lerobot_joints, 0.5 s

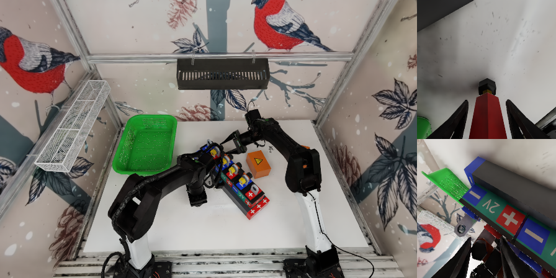R joints 18 140 126 -55 -57 69, 467 -10 125, -7 85 -52, -67 -42 -61, 42. L joints -36 103 70 -55 0 39, 263 117 47, 1 0 -100, -96 -26 -1, 58. Camera -111 72 887, 64 -1 -77, -2 -100 0
{"right_j1.pos": 18.4, "right_j2.pos": 139.9, "right_j3.pos": 126.4, "right_j4.pos": -54.9, "right_j5.pos": -56.6, "right_j6.pos": 68.6, "right_grip.pos": 47, "left_j1.pos": -35.7, "left_j2.pos": 102.7, "left_j3.pos": 69.9, "left_j4.pos": -55.3, "left_j5.pos": 0.0, "left_j6.pos": 39.2, "left_grip.pos": 64}

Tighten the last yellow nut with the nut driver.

{"right_j1.pos": 19.1, "right_j2.pos": 138.3, "right_j3.pos": 125.2, "right_j4.pos": -52.9, "right_j5.pos": -57.7, "right_j6.pos": 69.5, "right_grip.pos": 0, "left_j1.pos": -34.2, "left_j2.pos": 97.0, "left_j3.pos": 80.6, "left_j4.pos": -67.2, "left_j5.pos": 2.4, "left_j6.pos": 39.4, "left_grip.pos": 65}
